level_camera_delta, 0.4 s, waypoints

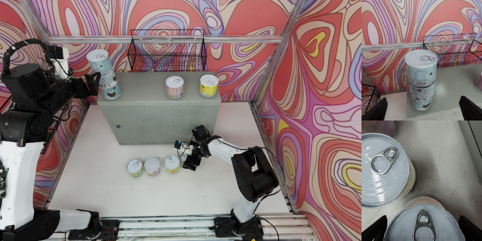R 29 839 425, -47 87 13, 30 2 95, 92. L -317 350 478, 15 16 97, 99 0 -15, 93. Camera 880, -1 78 63, 100 1 0

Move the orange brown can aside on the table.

R502501501500501499497 L500500500
